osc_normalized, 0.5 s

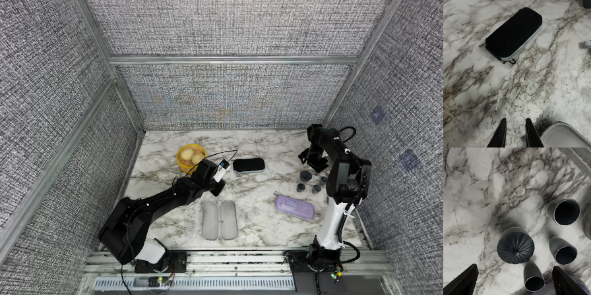R 398 -381 101, -1 -16 -99, -85 -52 9, 78. L 309 62 125, 50 -50 -71, -71 -70 0, 20. Camera -125 60 905, 63 0 -77, 0 -100 -1

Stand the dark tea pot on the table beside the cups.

[-0.002, -0.003, -0.002, 0.000, 0.004, 0.000, -0.70, 0.000, 0.000, 0.000, 0.000, 0.000, 0.000, 0.57]
